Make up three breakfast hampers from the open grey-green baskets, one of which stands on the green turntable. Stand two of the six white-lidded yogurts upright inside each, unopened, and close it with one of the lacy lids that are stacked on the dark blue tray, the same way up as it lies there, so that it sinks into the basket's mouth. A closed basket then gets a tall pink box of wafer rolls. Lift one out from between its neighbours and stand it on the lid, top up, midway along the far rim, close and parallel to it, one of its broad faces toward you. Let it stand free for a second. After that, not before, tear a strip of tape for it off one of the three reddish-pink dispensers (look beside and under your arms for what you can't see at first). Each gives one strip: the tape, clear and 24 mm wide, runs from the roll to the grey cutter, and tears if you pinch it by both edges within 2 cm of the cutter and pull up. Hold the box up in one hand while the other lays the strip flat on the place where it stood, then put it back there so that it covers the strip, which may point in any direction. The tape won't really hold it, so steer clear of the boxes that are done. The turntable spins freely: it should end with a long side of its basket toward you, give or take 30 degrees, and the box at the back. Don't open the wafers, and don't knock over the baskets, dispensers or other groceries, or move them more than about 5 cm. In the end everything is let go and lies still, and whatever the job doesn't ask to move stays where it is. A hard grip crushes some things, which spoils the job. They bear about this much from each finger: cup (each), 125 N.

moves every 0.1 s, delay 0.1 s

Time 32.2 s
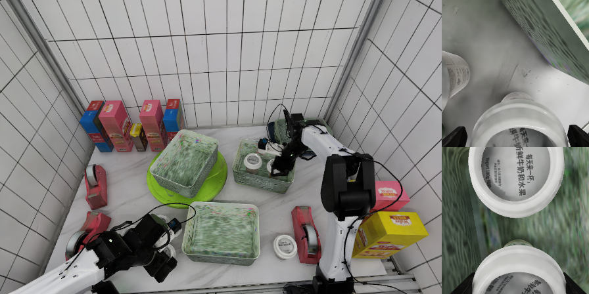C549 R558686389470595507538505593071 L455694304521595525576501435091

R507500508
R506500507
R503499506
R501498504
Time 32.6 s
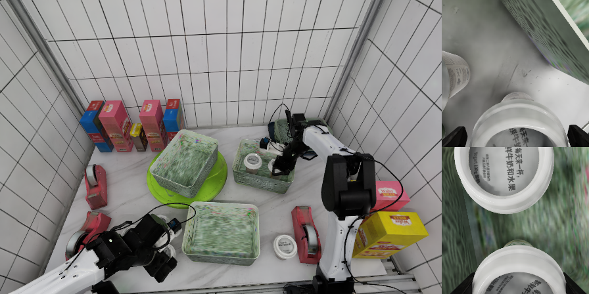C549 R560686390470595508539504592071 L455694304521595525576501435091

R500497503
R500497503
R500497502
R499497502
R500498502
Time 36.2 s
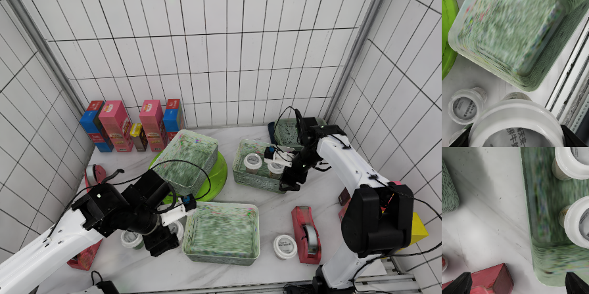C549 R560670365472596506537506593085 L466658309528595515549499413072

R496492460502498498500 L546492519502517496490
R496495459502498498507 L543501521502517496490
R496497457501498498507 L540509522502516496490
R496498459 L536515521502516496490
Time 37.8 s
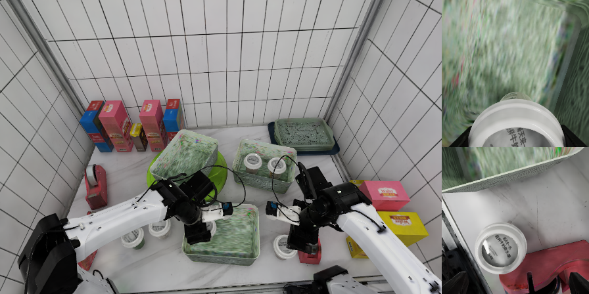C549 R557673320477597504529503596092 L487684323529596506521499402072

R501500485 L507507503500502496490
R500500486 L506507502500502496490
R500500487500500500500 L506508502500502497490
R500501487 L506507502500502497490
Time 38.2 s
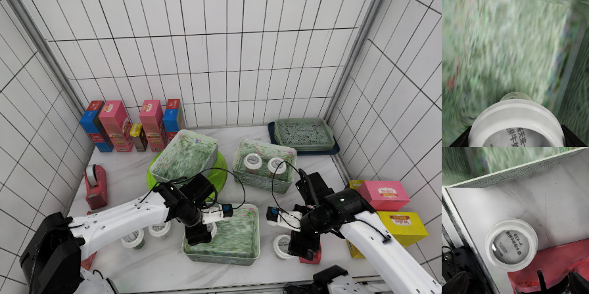C549 R558673317477597504529503596092 L487687323530595506521499402072

R501500489 L506505502500502497490
R501500492 L506503502500502497490
R501499494 L506501501500501497490
R501499495 L505500501500501497490
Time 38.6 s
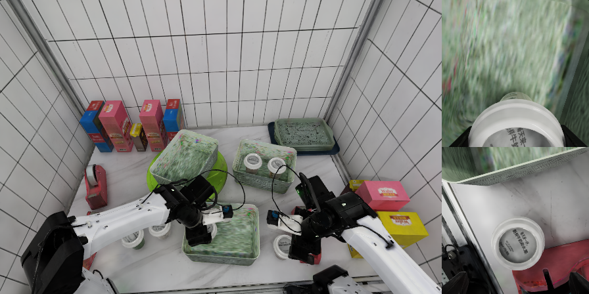C549 R558674315477597503528503596092 L487689323530595506521500402072

R501499496 L505500501
R500499496 L505500501
R500499496 L504499501
R500500497 L503499501
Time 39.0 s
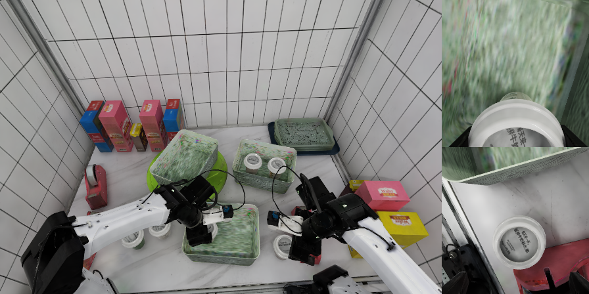C549 R558674314477597504528503596092 L488689323531595506521500402072

hold
hold
hold
hold
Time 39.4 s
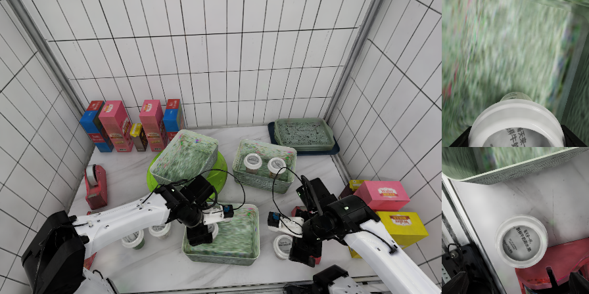C549 R558673313477597504529503596092 L488689324532594506520499402072

hold
L501501500
L501503500
L500505500
L500507500
L499508499
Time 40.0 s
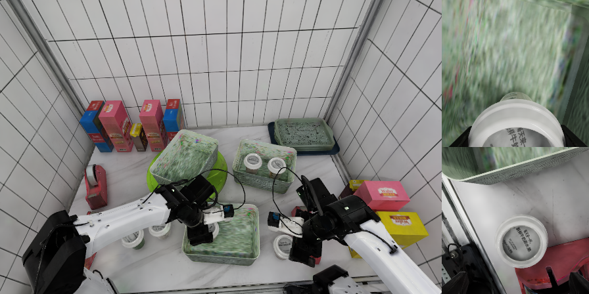C549 R558673313477597504529503596092 L489689324533594506520499402072

L499508498
L498505498499500501515
L498503499499500501515
L498503499499500501511
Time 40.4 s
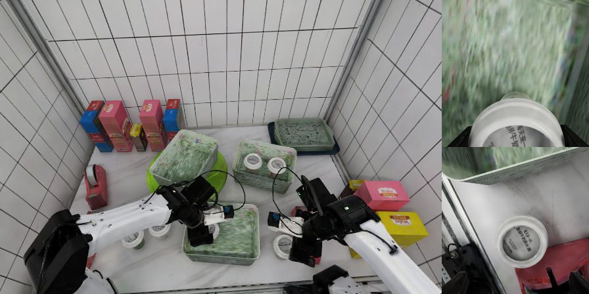C549 R558673313477597504529503596092 L489691324533594506520499402080

L498503499
L498503498
L498503498
R499505501 L498489498
R498511502 L498475499
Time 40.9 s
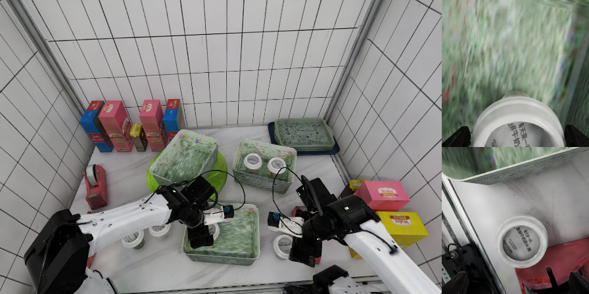C549 R558674313477597504529503596092 L489691324533594506520499402085

R497516503 L495461499500499500500
R496517506 L492451500501498498500
R495517508 L486450498501497498500
R495517509503501501500 L473457497501494495500
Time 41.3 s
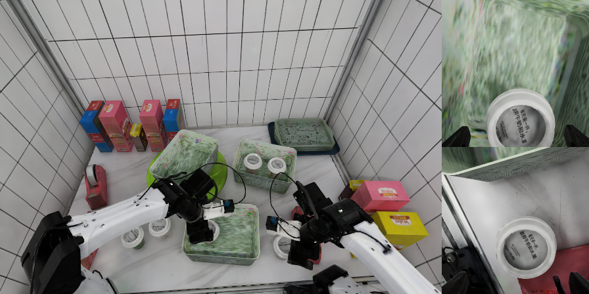C549 R557679312478597502528504596092 L489682325533594506521499402085

R495517509 L463467497501491493500
R495517509 L455475496501490491500
R495515509 L454488494501491490500
R495513509 L456496494501493489500
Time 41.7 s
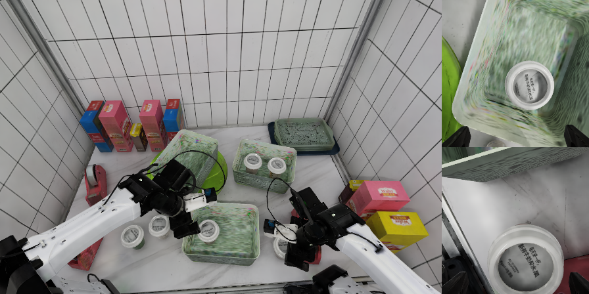C549 R557685313478597503528504596092 L477672326540591513532500405085

R495512509 L458501496502495488500
R496507508 L475498498503498490500
R497505507 L478499499505498490507
R497504506 L476502500505497490507
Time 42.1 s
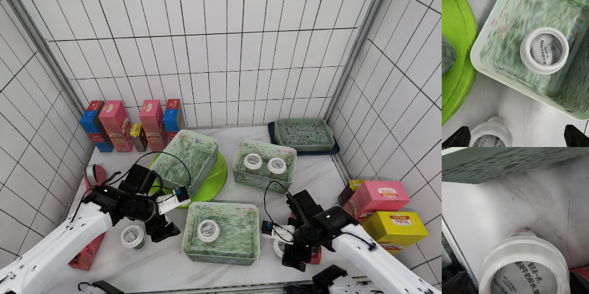C549 R556689314478597503528503596092 L463673325546587518542497409087

R498504505 L469507501505495490500
R498504504 L477503501505497493500
R498502504 L484502500505498494500
R499501503 L487501500505498494500
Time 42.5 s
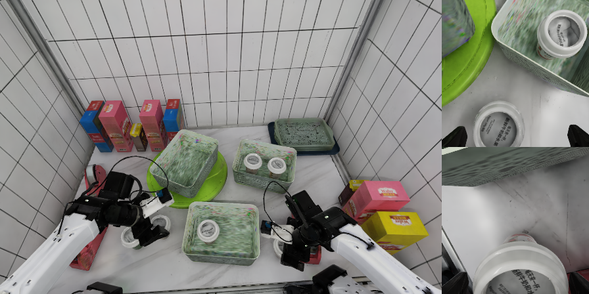C549 R555690315477597504528503596092 L454676325550583524549496413091

R499500503 L486503500504497495500
R499500502 L488502500504497496500
R499500502 L492501499504499496500
L493500499504499497500
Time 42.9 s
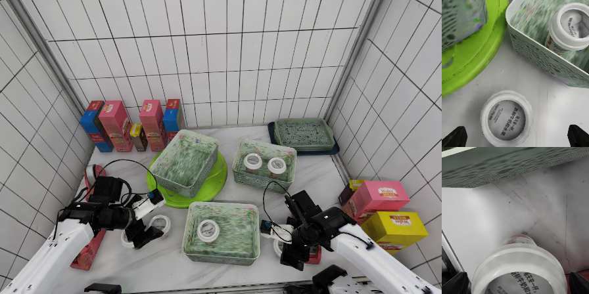C549 R555690315477597505528502596092 L448678326551581529554496416091

L494499499503499497500
L495499499503499497500
L495500499503499497500
L495501498503499497500
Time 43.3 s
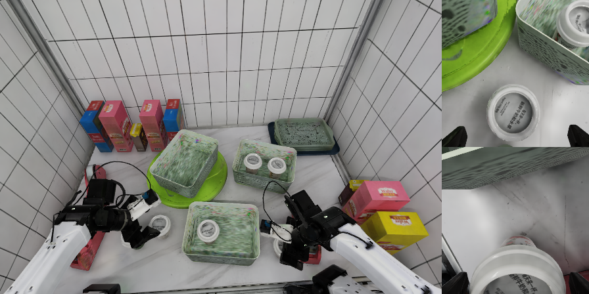C549 R555690315477597505529502596092 L445679326552579532556497417091

L498500498502500498500
L500498498502501498500
L502497498502502498500
L502498497
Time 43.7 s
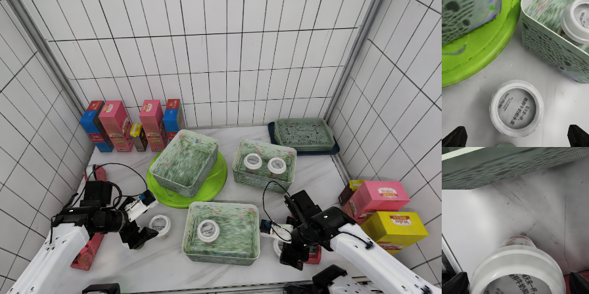C549 R555690315477597505529502596092 L444679326552579533557497418091

L503498497
L503498497
L502498498
L501499498
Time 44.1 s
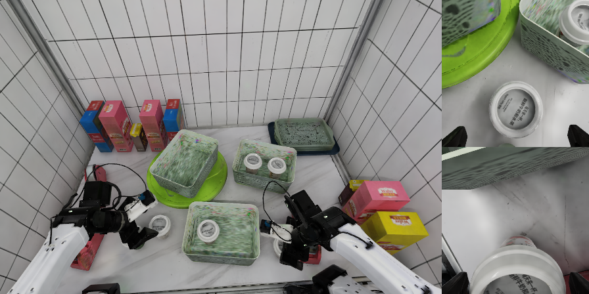C549 R555690315477597505529502596092 L444679326553578534557497418091

hold
hold
hold
hold
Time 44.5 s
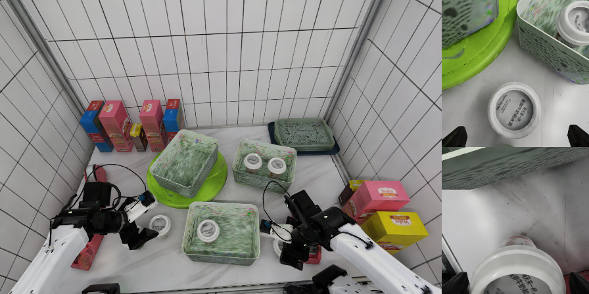C549 R555690315477597505529502596092 L444679325554577534556497417091

R500500500500500500471
R500500500500500500471
R500500500500500500485
R500500500500500500493
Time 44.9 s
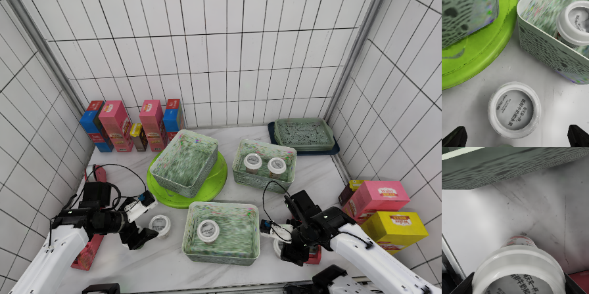C549 R555690315477597505529502596070 L444679325554577534556497417091

R500500500500500500493
R500500500500500500493
R500486500 L502506501
R500471500 L503511502
R497457503 L505515503
R494451506501500502490 L505515506
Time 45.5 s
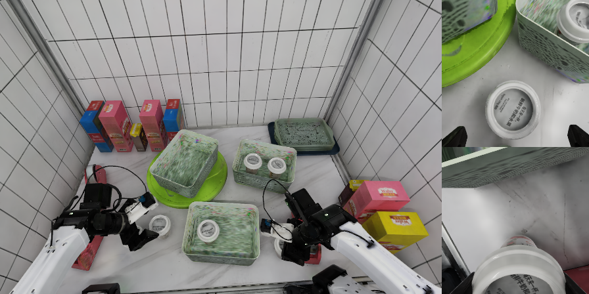C549 R555686316478597504529503596070 L445681325554577533556497417091

R494452504 L506516508
R497466499498500501504 L504512509
R494467499498500502500 L504512509
R491465501498500503490 L503513510
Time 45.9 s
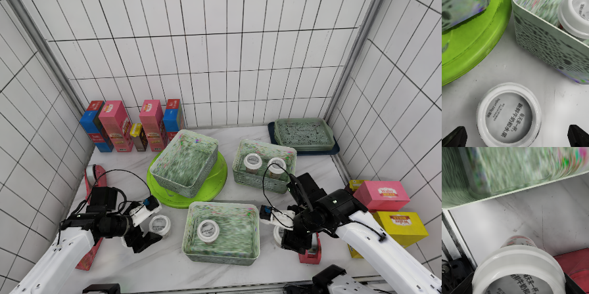C549 R553673319476597507529500596070 L446686325555577533555496416091

R487456506500500504490 L504517509
R488464505500500505504 L502514509500498502500
R482469504499500505500 L502512509501498502500
R476471502498500505490 L501511510502497502500
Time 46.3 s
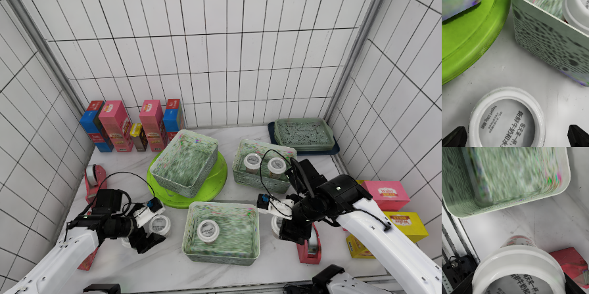C549 R550662322475596508528500596070 L448690326556577532554496416091

R469466506499500505490 L502514509501497502500
R476472506500501505504 L500511508500497502500
R472481506500502504500 L500508508501497503500
R467489504499502503490 L499506508501498503500
